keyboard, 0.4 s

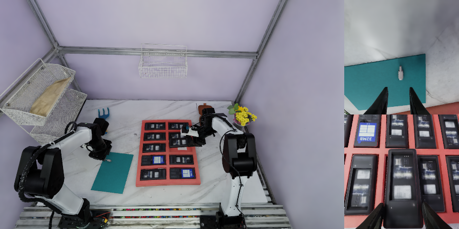R 121 781 478, -60 80 2, -4 -5 100, 55. L -327 802 385, 0 100 -1, 27 1 96, 31. Camera 862, 3 76 65, 100 -3 0

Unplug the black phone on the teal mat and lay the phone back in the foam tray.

R> x15
